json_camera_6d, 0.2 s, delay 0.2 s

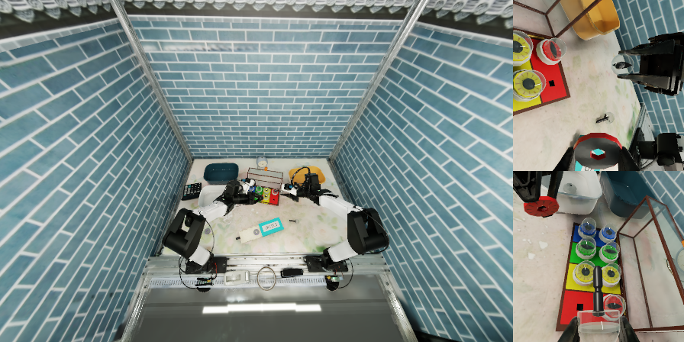R 155 123 873, -81 6 58, 17 -93 33, 30. L 20 155 841, 89 6 45, 45 -24 -86, 33. Camera 891, 1 -63 -77
{"right": {"position": [0.155, 0.123, 0.873], "rotation": [-0.563, -0.367, -0.741, 0.170, -0.928, 0.331], "gripper": 0.030}, "left": {"position": [0.020, 0.155, 0.841], "rotation": [-0.058, -0.970, 0.238, 0.448, -0.238, -0.862], "gripper": 0.033}}

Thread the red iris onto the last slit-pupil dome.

{"right": {"position": [0.127, 0.121, 0.855], "rotation": [-0.466, -0.208, -0.860, 0.003, -0.972, 0.234], "gripper": 0.019}, "left": {"position": [0.029, 0.130, 0.824], "rotation": [-0.105, -0.978, 0.180, 0.359, -0.206, -0.910], "gripper": 0.023}}
